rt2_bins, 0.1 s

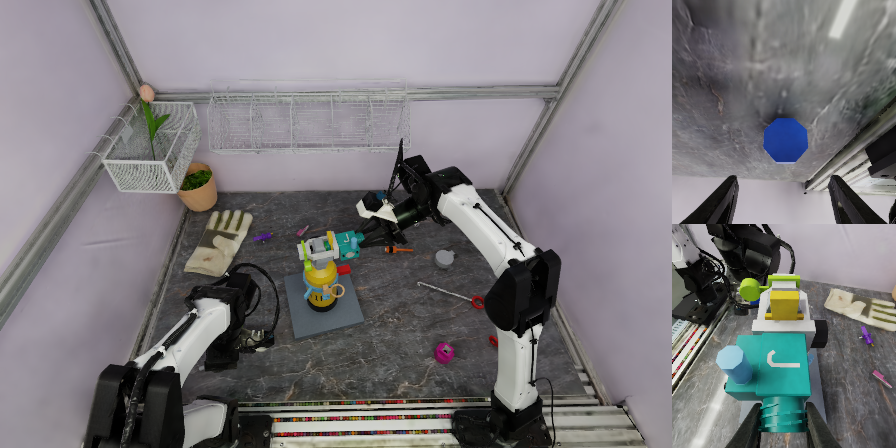R 348 -4 265, -19 84 -51, 97 23 2, 33. L 157 338 71, -7 37 -93, -98 -17 0, 64. Camera -110 67 878, 63 -2 -77, -2 -100 0

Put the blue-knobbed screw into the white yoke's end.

0 128 128 128 128 128 128 255 128 128 128 128 128 128 78
